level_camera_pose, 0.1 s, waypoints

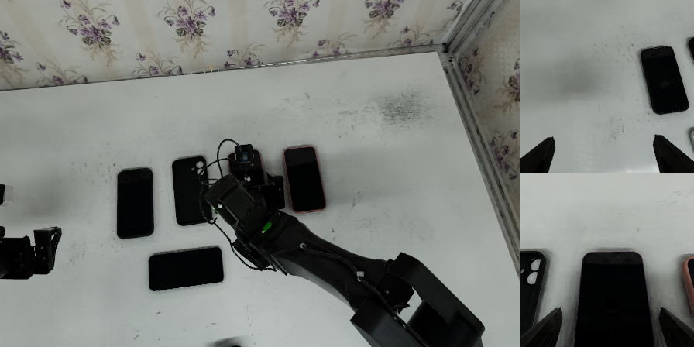R -32 731 275, -11 66 74, 99 1 14, 92. L -395 615 137, -2 80 60, 100 3 -1, 92. Camera 761, 0 93 37, 100 0 0
R492683319489566574599501514092 L401654284498580560600503499092

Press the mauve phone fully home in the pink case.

R493681318490567573599499514093 L403657283503581559600500495093
